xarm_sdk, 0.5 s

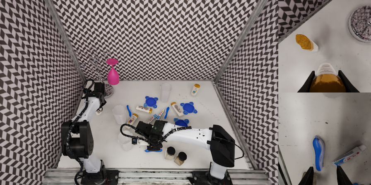R 158 19 71, 7 5 -100, 100 4 8, 37. L 389 383 131, 37 41 -83, 76 -65 1, 41. Camera -112 75 887, 63 2 -78, 1 -100 -2
right.set_servo_cartesian([157.7, 19.0, 71.0, 175.7, -2.9, 92.3])
right.set_gripper_position(332)
left.set_servo_cartesian([388.7, 383.5, 131.4, 179.2, -33.6, 49.8])
left.set_gripper_position(371)

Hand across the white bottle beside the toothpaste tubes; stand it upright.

right.set_servo_cartesian([145.8, 5.4, 59.5, 180.0, 0.0, 93.5])
left.set_servo_cartesian([393.3, 389.7, 123.6, 180.4, -34.7, 49.7])
left.set_gripper_position(345)
